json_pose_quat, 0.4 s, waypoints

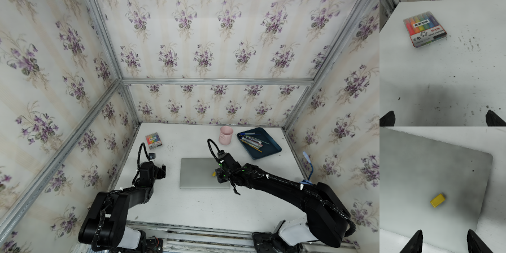R 299 -98 102, 52 16 -84, 25 -97 -4, 47. L 376 270 76, 86 0 -51, -4 -100 -7, 95. Camera -91 62 862, 70 0 -71, -3 -100 -3
{"right": {"position": [0.299, -0.098, 0.102], "rotation": [0.053, -0.953, -0.113, -0.277], "gripper": 0.047}, "left": {"position": [0.376, 0.270, 0.076], "rotation": [0.020, -0.869, 0.032, -0.493], "gripper": 0.095}}

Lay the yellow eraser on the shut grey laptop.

{"right": {"position": [0.299, -0.097, 0.105], "rotation": [0.054, -0.952, -0.113, -0.280]}}
